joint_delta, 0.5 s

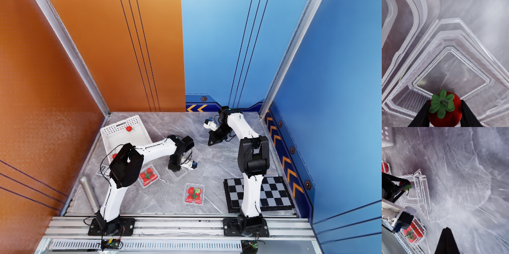R joints 9 121 105 -75 -30 -21, 388 -162 130, -8 49 -87, 48 -74 -46, 0. L joints -45 126 95 -63 -6 53, 295 34 29, 2 12 -99, -99 15 -1, 36. Camera -132 -66 892, 65 1 -76, 1 -100 -1

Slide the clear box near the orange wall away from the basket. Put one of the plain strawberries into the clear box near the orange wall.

L500492488502499502496
